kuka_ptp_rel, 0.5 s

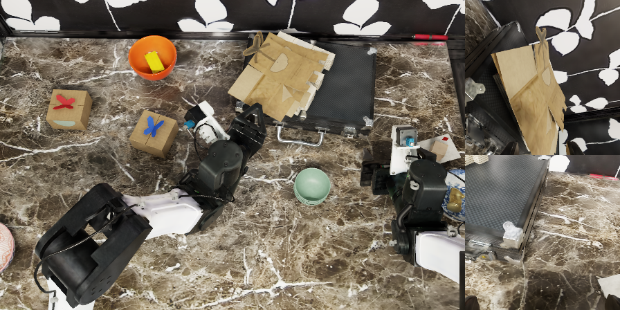R joints -1 89 23 40 -1 -6, 386 -306 72, 89 0 -45, 4 -100 8, 93. L joints -43 119 60 50 -22 -73, 444 -26 127, 92 -35 -17, 3 -37 93, 36. Camera -1 -3 939, 40 2 -92, 1 -100 -2

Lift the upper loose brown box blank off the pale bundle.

L: PTP_REL {A1 1.15, A2 5.52, A3 -1.71, A4 11.12, A5 0.98, A6 -12.32}
L: GRIP(35.5)
